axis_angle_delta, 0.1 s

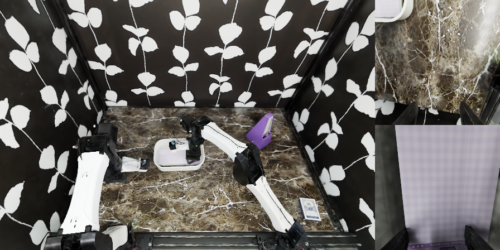R 374 60 32, -10 22 -97, 99 5 -9, 66. L 203 317 198, 13 -5 -99, -99 -8 -13, 51. Camera -119 87 878, 64 -2 -77, -1 -100 2

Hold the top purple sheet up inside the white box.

right position: -0.8 -0.6 -0.4; rotation: -0.31 0.94 0.14 2.9; gripper: 6.6
left position: 0.0 0.0 0.0; rotation: 0.26 0.70 0.67 0.1; gripper: 5.0
